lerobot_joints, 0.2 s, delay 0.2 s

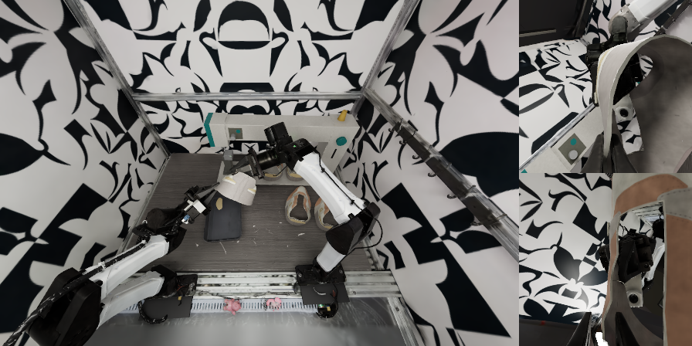R joints 29 97 107 -55 -65 104, 273 14 380, -16 94 -30, -79 -31 -52, 20. L joints -25 64 24 72 33 30, 244 79 344, 41 -82 40, -48 -56 -67, 5. Camera -71 -41 802, 62 -5 -78, -7 -100 1
{"right_j1.pos": 29.0, "right_j2.pos": 97.1, "right_j3.pos": 106.8, "right_j4.pos": -54.8, "right_j5.pos": -64.7, "right_j6.pos": 104.4, "right_grip.pos": 22, "left_j1.pos": -24.9, "left_j2.pos": 64.5, "left_j3.pos": 23.8, "left_j4.pos": 71.7, "left_j5.pos": 32.9, "left_j6.pos": 29.8, "left_grip.pos": 6}

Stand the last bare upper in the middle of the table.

{"right_j1.pos": 29.1, "right_j2.pos": 97.5, "right_j3.pos": 106.6, "right_j4.pos": -55.2, "right_j5.pos": -63.2, "right_j6.pos": 104.7, "right_grip.pos": 0, "left_j1.pos": -24.9, "left_j2.pos": 64.5, "left_j3.pos": 23.9, "left_j4.pos": 71.7, "left_j5.pos": 33.0, "left_j6.pos": 29.6, "left_grip.pos": 0}
